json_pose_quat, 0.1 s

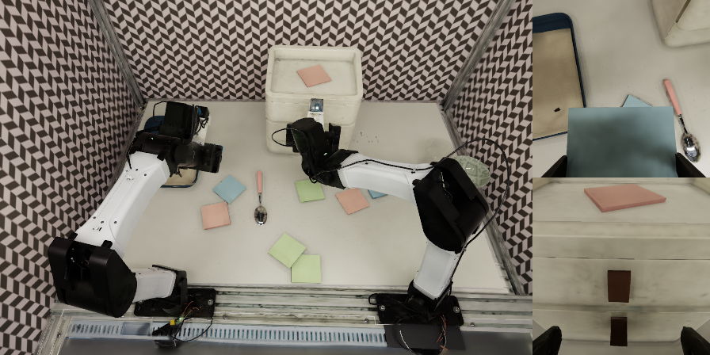R 433 -45 194, 94 -6 -33, -6 -100 1, 93. L 317 240 203, 58 -11 -81, -20 -98 0, 76. Camera -198 47 859, 57 4 -82, 3 -100 -2
{"right": {"position": [0.433, -0.045, 0.194], "rotation": [0.021, 0.815, -0.021, 0.579], "gripper": 0.093}, "left": {"position": [0.317, 0.240, 0.203], "rotation": [0.029, 0.946, -0.095, 0.310], "gripper": 0.076}}

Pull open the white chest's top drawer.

{"right": {"position": [0.439, -0.044, 0.193], "rotation": [0.019, 0.815, -0.022, 0.579], "gripper": 0.053}, "left": {"gripper": 0.036}}
